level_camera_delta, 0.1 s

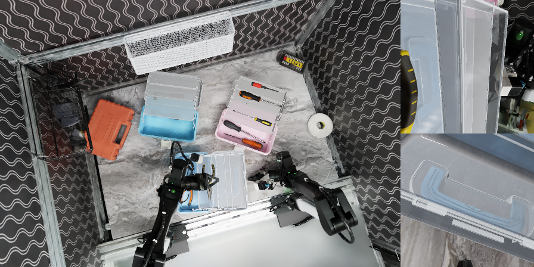R 237 1219 0, -88 46 -12, -27 -28 92, 0. L 53 1097 -7, 88 46 9, 46 -89 3, 45. Camera 1246, 0 98 17, 100 0 0

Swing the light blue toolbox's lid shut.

R500500500500500500500 L499507495498500501501
